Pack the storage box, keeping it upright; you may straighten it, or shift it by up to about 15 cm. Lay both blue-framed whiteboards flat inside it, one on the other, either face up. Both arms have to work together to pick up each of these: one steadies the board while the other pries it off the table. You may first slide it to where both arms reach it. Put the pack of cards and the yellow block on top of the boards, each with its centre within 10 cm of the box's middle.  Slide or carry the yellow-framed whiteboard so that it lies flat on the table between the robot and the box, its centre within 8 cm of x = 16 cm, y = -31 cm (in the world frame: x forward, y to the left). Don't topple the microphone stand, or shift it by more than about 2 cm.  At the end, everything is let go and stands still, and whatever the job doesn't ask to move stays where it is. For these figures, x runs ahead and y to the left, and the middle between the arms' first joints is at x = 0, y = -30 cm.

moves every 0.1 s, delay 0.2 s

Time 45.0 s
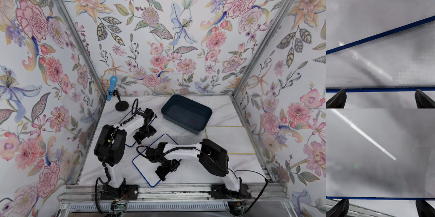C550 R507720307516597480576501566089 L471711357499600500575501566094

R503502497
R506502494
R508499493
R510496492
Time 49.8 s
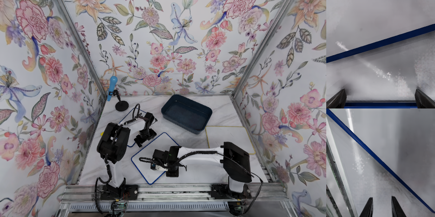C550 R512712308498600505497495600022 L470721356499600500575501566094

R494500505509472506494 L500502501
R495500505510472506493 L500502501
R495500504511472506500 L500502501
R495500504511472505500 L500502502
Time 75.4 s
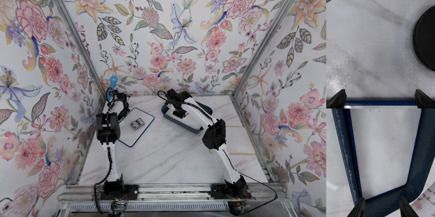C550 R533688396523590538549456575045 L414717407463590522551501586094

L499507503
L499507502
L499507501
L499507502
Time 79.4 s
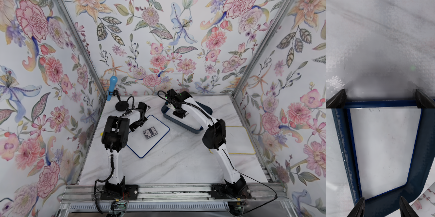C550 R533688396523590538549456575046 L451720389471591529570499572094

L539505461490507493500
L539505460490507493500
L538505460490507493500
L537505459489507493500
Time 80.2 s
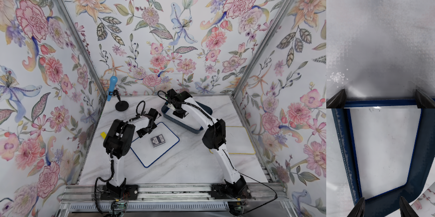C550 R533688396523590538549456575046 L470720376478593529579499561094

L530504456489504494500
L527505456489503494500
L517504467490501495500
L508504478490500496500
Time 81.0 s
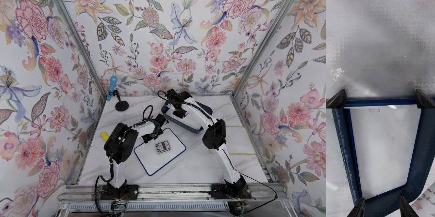C550 R533688396523590538549456575046 L478720368483595527582498557094

L496490496493500498500
L496483496494501500500
L497472498495501501500
L499461501
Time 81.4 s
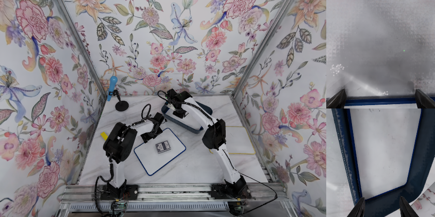C550 R533688396523590538549456575046 L477719367485597521581500558094

L499465503
L498473501
L497480500
L498480501
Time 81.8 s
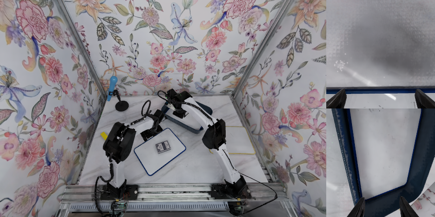C550 R533688396523590538549456575046 L477715367484597518582502558094

L499480504503501499500
L500480505503501499500
L500481506504501498500
L501486505503501499500
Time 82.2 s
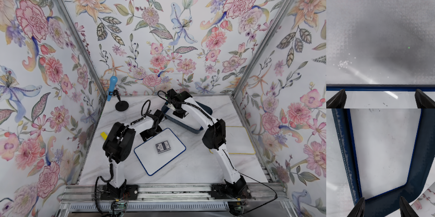C550 R533688396523590538549456575046 L477712366485597518582502557094

L500494501
hold
L500502499
L500502500
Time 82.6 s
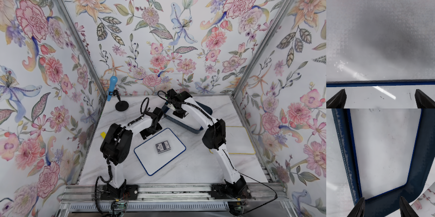C550 R533688396523590538549456575046 L477709367486597520582500557094

L500502500
L500502500
L500502500
L500502500
L500502500
L500502500
L500502500
L498497500
L496492500500501500500
R497500498499499500500 L490480499499504500500
R495500496498498500500 L484468498499507499500
R491501492497495500512 L477458496499510498500
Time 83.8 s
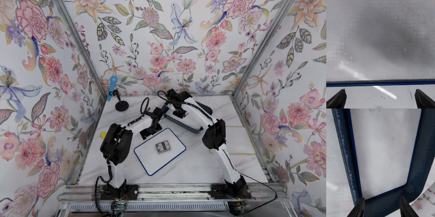C550 R533688396523590538549456575046 L476709367485597519583502556094

R487502487495492500512 L475453492500512497500
R485502484494491500506 L477458489498513497500
R481503480493488500510 L476464484497515497500
R478504477492487500510 L475468482497517497500
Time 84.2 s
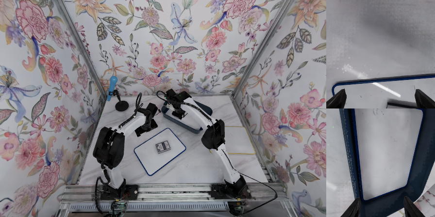C550 R530688394521590537546457578057 L468697366488597522587500549094

R478504476491486501505 L475471480497517497500
R476505472490484501507 L474473475498519498500
R476506470489483501507 L474478471498521498500
R479506471490484500500 L477484471498519498500
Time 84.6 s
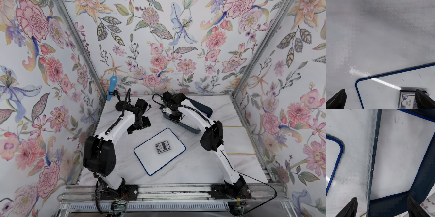C550 R523690388517593533535463586069 L459686363492597524593498537094

R477507466489482500506 L477488470499521498500
R476509462488480500506 L478492468500523498500
R482505469490484500500 L485497474500519498500
R482503467490483501505 L487503475502519498500
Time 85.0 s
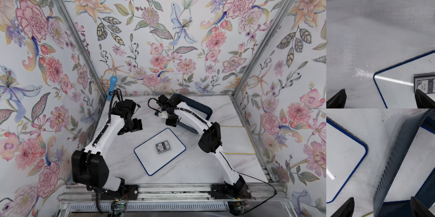C550 R515693380512596527520471594077 L449681354496597525598498520094

R481502465490482502505 L489511475503521498500
R486501469491485502500 L491512480503517498500
R482499466492483503505 L498504493504512498500
R479496464492481505505 L505498505505508498500
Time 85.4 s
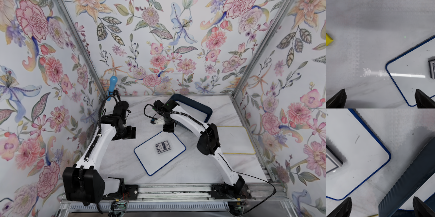C550 R509698370510598517502482598082 L442684343499597524600500504094

R483493470494484505500 L505499507503505497500
R482495468493484506505 L505500505503503497500
R484496469494484506505 L505500504502502497500
R485498470494485506500 L503500504502501497500
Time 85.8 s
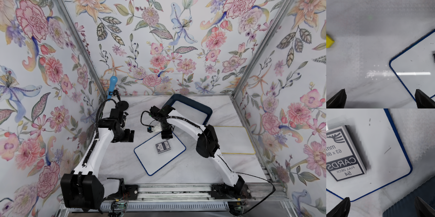C550 R504701362507599512488489599088 L443683344501597526600500499094

R486498472495487506500 L502500502
R488497478496489506500
R491496482496491506500
R493495485497493505500
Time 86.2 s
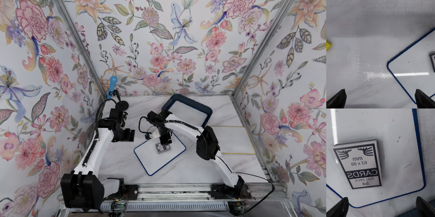C550 R501706354506600506475496597090 L444684345503596527600497497094

R494493486498494505500
R495492486498494505500
R495491486498494505500
R495490488498495505500
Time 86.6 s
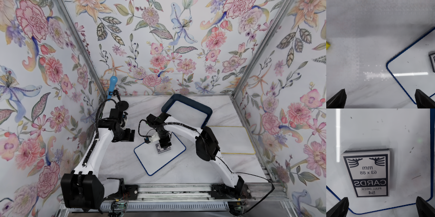C550 R500709351504600503470499595090 L444684345504596527600497497094

R495490488498495505500
R496490489499496504500
R497488490499497504500
R498486492500498504500
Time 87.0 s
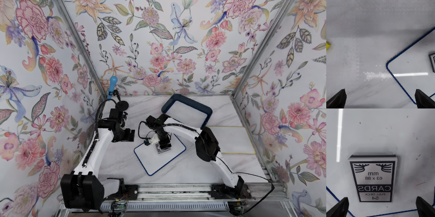C550 R499710350503600502466500594090 L444683345504596528600497497094

R498486493500499504500
R499486494499499504500
R499486494499499504500
R499487495499499503500
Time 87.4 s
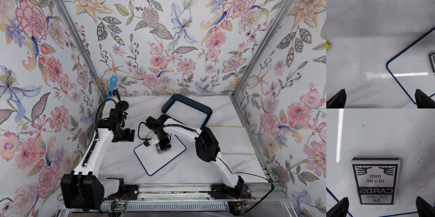C550 R499710349503600502466499594090 L444683345504596528600497497094

R500492496
R500498497
R501502497
R502503498
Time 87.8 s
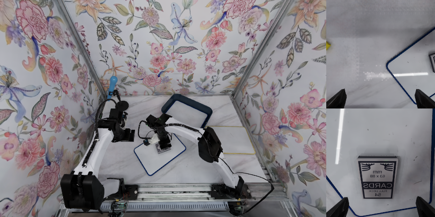C550 R498706348499600502465498594090 L444683345504596528600497497094

R503503499
R503503499
R502503499
R501502500
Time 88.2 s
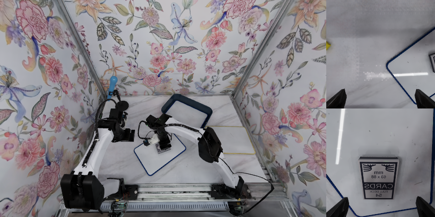C550 R498706348499600501465498594090 L444683345504596528600497497094

hold
hold
hold
hold
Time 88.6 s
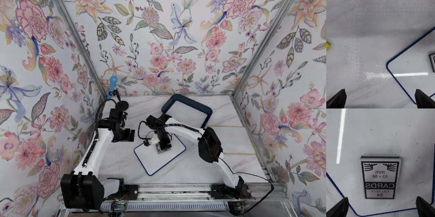C550 R498706348500600501465499594090 L444683345504596528600497497094

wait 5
R500505501
R501509500
R501517500
R501522499
R499520501
R497516502
R496514503
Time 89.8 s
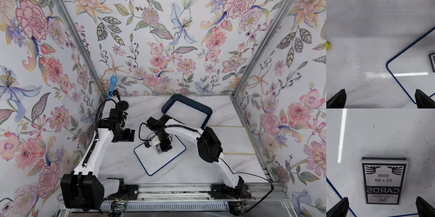C550 R500711347501600500465501594090 L444683345504596527600497497094

R497515502
R497514502
R498515502
R498515501
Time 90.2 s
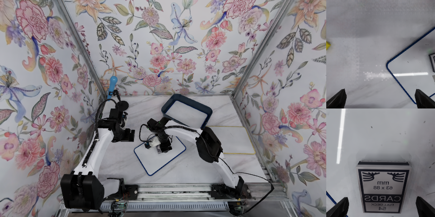C550 R499714347500600501465500594090 L444683345504596527600497497094

R499516501
R499513501
R499511501
R499508501
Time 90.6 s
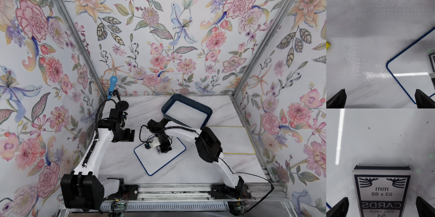C550 R499716347500600501465499594090 L444683345504596527600497497094

R500507500
R500507500
R500507500
R500507500
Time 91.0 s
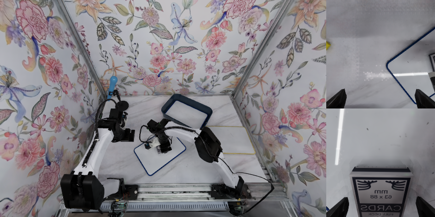C550 R499717347499600501465499594090 L444683345504596527600497497094

R501505500
R500502500
hold
hold
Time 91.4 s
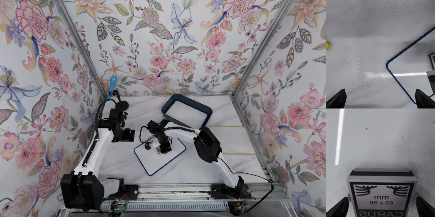C550 R499718347500600501465499594090 L444683345504596527600497497094

hold
R500499500501500500490
R500499500501500500490
R500499500501500500493
hold
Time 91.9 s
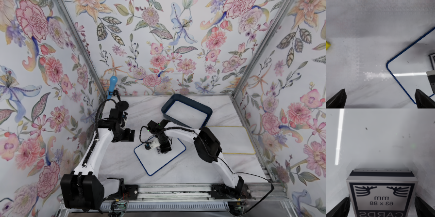C550 R499718347500600501465499594081 L444683345504596527600497497094

hold
hold
R500499500500500500486
R500498500500500500486
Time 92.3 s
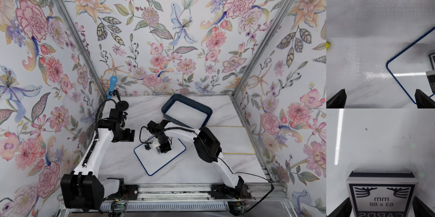C550 R499719347500600501465499594080 L444683345504596527600497497094

R499498500500500500492
R500498500
R500498500
hold
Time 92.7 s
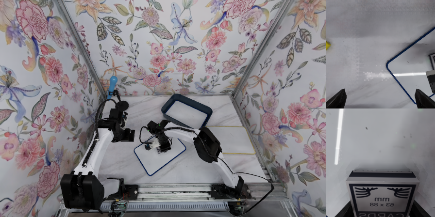C550 R499719347500600501465499594067 L444683345504596527600497497094

R500498501500500500485
R500498500500500500485
R499498501500500500489
R500498501500500500489
R499498501500500500489
